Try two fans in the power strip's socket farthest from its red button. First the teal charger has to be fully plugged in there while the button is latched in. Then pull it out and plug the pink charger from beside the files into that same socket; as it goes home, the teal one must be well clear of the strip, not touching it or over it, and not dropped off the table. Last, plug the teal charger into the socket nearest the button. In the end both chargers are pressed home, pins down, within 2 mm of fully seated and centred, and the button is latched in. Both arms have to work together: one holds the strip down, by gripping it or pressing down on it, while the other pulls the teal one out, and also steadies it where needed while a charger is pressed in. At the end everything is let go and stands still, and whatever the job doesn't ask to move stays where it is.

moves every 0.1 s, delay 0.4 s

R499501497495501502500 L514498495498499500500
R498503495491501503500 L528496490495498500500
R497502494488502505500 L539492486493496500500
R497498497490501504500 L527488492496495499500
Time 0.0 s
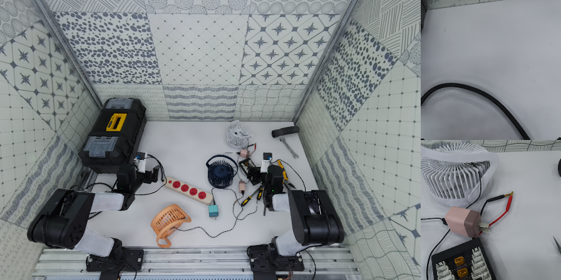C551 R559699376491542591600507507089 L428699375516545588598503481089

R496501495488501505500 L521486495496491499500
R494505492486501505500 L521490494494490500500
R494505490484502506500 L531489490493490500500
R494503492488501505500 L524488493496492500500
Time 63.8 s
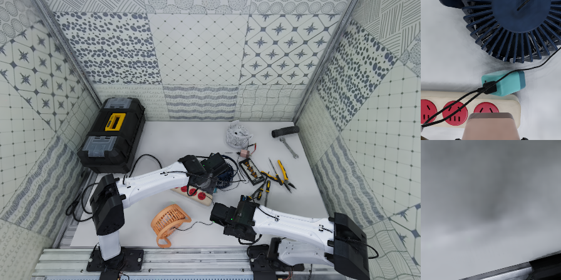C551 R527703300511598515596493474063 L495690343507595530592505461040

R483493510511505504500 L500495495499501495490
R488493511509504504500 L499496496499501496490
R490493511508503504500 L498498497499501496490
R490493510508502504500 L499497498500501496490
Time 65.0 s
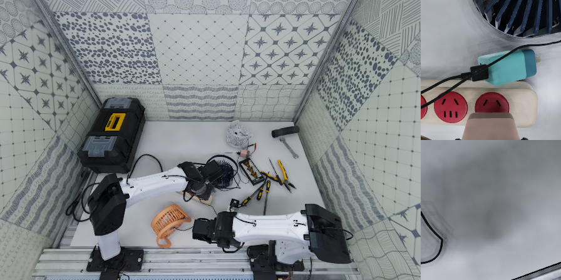C551 R518702302511595531594500465063 L492698340506597525592504460040

L500491497
L500494497
L499498498
L500501498
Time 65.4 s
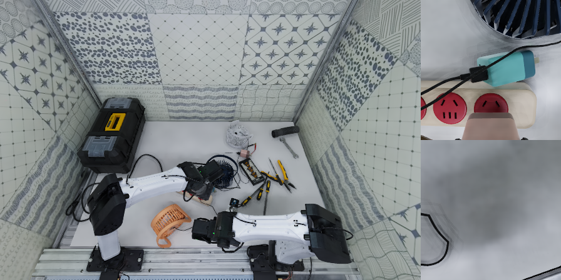C551 R517701302511594532594501465063 L492697340508597525591503460040

L499502499
L499502499
L499502499
L499502499
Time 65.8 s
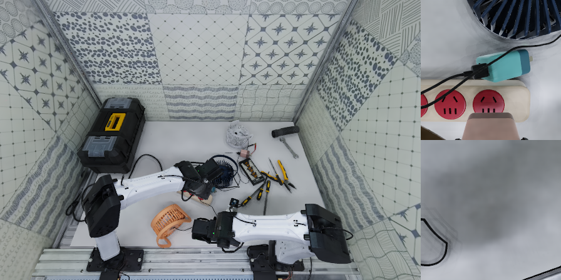C551 R517701302511594532594501465063 L492695340510596525591501459040

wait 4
R504499511504495505500
R507497523508490510500
R510496533511486514495
R508494539514484516494
R501494539516482516492
R497495537517480515495
R493495534517479516493
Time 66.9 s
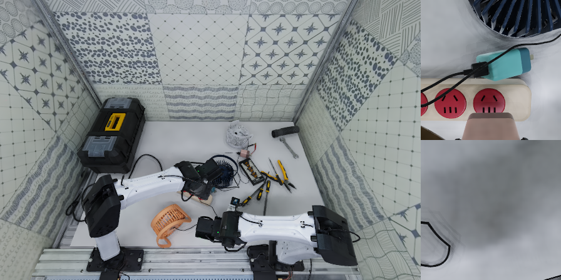C551 R520701306501594535595510471061 L492696339510596525591501459040

R490494531517478517495
R487492527516477519493
R484490525517476519495
R482487523517476520494
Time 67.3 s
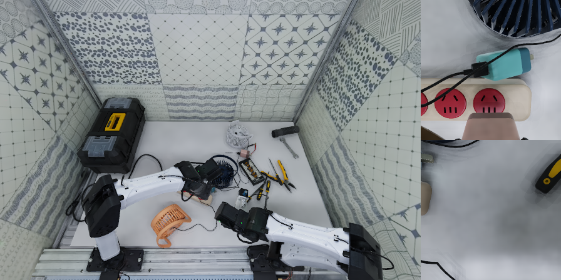C551 R524701317483587547595527486052 L492696339510596525591501459040

R481485521518475521500
R481482519519474522494
R481479517520473522500
R481475514522473523500
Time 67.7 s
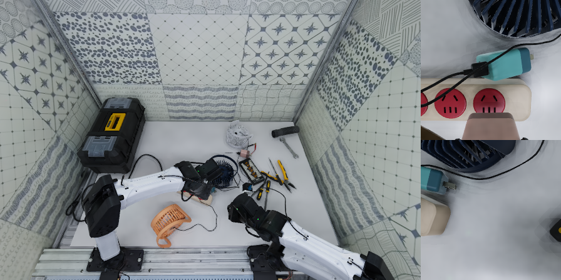C551 R525701325463576553591542504044 L492696339510596525591501459040

R481473512523473523500
R482476506519477518500
R484474505520477518500
R487471505522477519500
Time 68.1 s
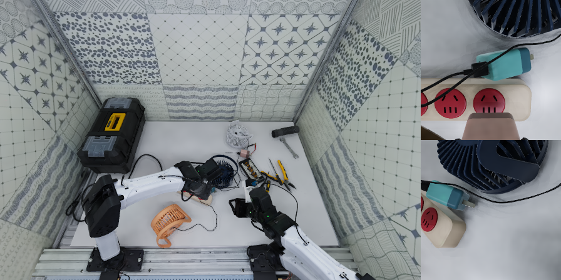C551 R525701331444563554581555521039 L492696339510596525591501459040

R493472505523477521500
R494471503524477521500
R492470499523480517500
R490470496521484511500
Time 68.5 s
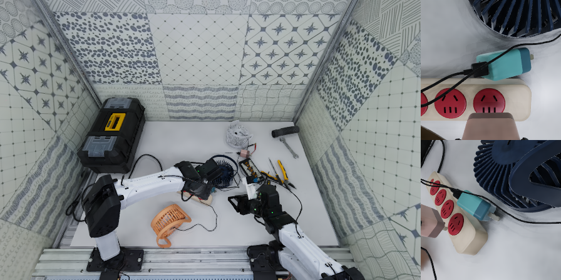C551 R524699334427548549567563538039 L492696339510596525591501459040

R491472494519488507500
R494480494514492504500
R496486495511494503500
R497489495509495503500
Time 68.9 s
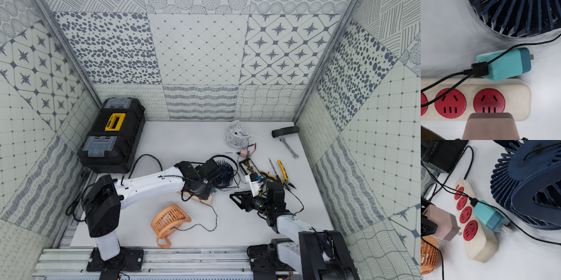C551 R524697336415532543552569551039 L492696339510596525591501459040

R498492496507497502500
R500494497504498501500
R501497499
R501499501
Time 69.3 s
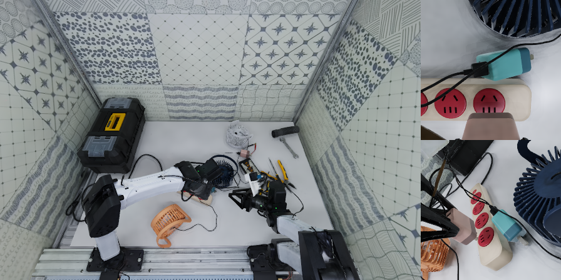C551 R522693336412526540547565560039 L492696339510596525591501459040

R500502501
R500502501
R500502501
R500502501
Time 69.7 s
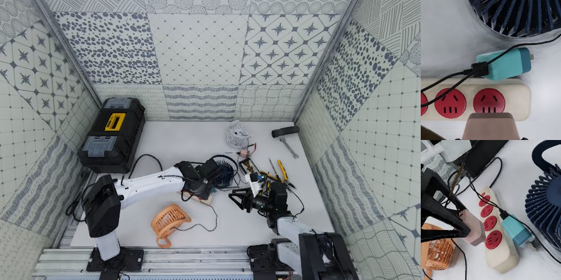C551 R522691335411523540544563564039 L492696339510596525591501459040

hold
hold
hold
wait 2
R501500502
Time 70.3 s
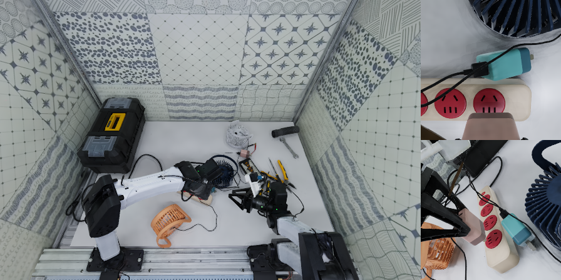C551 R522692335411523539544563563039 L492696339510596525591501459040

R501500502
hold
hold
hold
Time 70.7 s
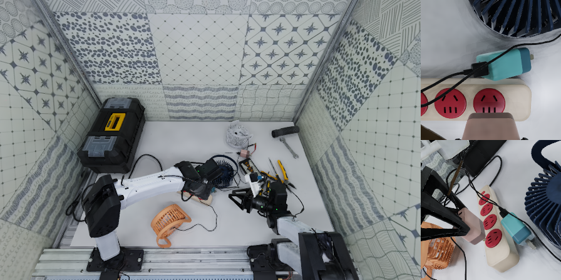C551 R522692335411523539544564563039 L492696339510596525591501459040

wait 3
R498505502505499495500
R496510504510497489500
R495515506514496483491
R494517506517495480491
R495520505518495479489
R496522505518495478493
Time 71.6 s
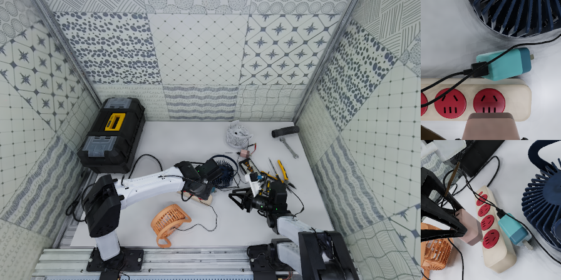C551 R522693336412525540547561564039 L492696339510596525591501459040

R497522506518495478490
R497520507519494478494
R496520508518495480500
R496519508516495482500
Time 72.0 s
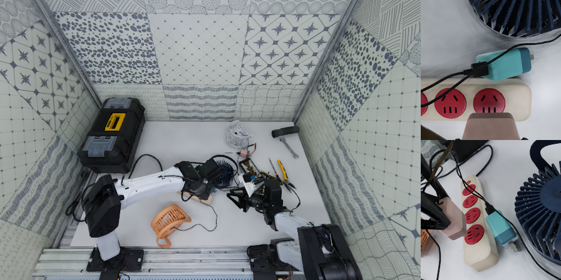C551 R520698337416536540552541575024 L492696339510596525591501459040

R497514507513497486500
R497507509512498490500
R496504508510498494500
R495504507508498496500
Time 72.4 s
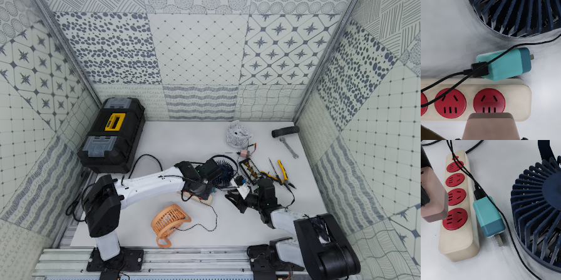C551 R518705339421546540553520582018 L492696339510596525591501459040

R494504506507499497500
R494502506507499497500
R494501506507499498500
R496499505506499499500
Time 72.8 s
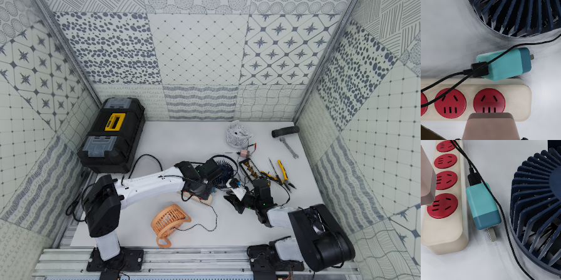C551 R518709340425551542553510584018 L492696339510596525591501459040

R497498504505499499500
R497496503505499500500
R497496502504498500500
R497497501503498500500
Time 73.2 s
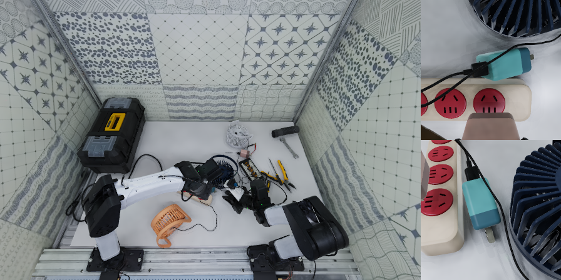C551 R517711341426552543554506584018 L492696339510596525591501459040

R497498500503498500500
R498499499
R498499499
hold
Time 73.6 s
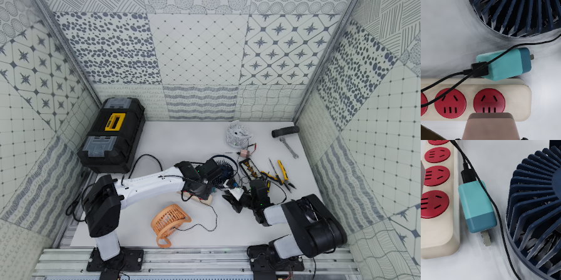C551 R517710342426551544553504584018 L492696339510596525591501459040

R500501498
R500501498
R500501498
R500502498
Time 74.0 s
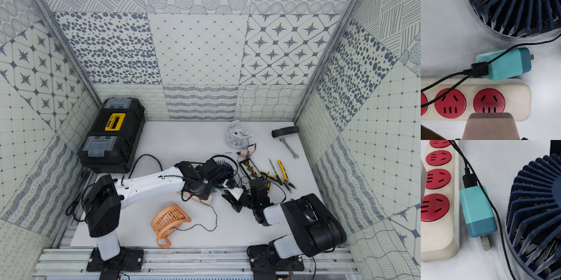C551 R516709343426550545552502585018 L492696339510596525591501459040

R500502497
R500502498
R500502498
R500501498
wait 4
R495503503
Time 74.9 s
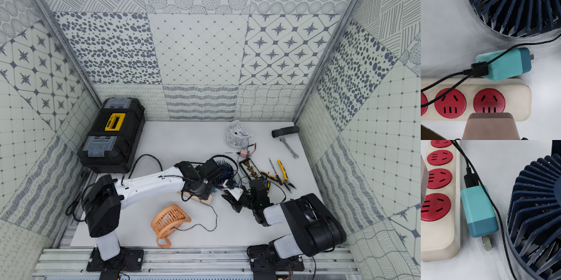C551 R516710342426550544552502585018 L492696339510596525591501459040

R489506506
R486508509
R485505515
R487499520504504501500
R488498521504504502500
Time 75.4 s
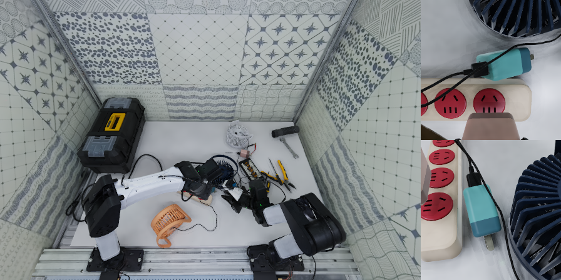C551 R514711341425551542550503586018 L492696339510596525591501459040

R493497517503504501500
R494497516503504501500
R494497514503503501500
R494500513502503501500
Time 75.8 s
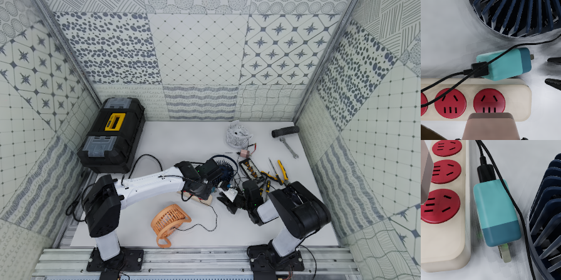C551 R510715342425552541549504587018 L492696339510596525591501459040

R494501513502503501500
R494500514502503501500
R493499514502503501500
R495498513502503500500
